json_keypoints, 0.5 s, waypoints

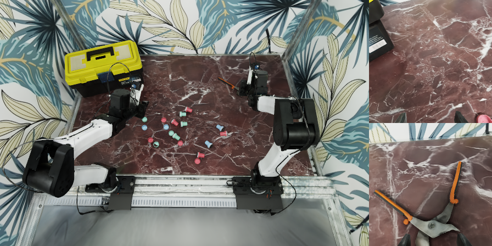R 463 -303 93, 82 -2 -57, -5 -100 -3, 44. L 342 188 117, 76 -26 -59, -35 -94 -3, 44. Camera -159 -24 879, 46 2 -89, 1 -100 -2
{"right": {"points": [364.2, -300.6, 161.1, 464.4, -271.3, 93.6, 461.3, -335.3, 91.7]}, "left": {"points": [250.6, 219.8, 188.0, 330.9, 158.2, 116.0, 353.3, 218.2, 118.1]}}

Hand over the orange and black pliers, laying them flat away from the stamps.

{"right": {"points": [509.6, -329.3, 166.4, 585.0, -320.8, 68.1, 562.6, -380.4, 66.4]}, "left": {"points": [225.7, 82.4, 250.6, 242.1, 18.6, 145.3, 288.8, 62.4, 145.5]}}
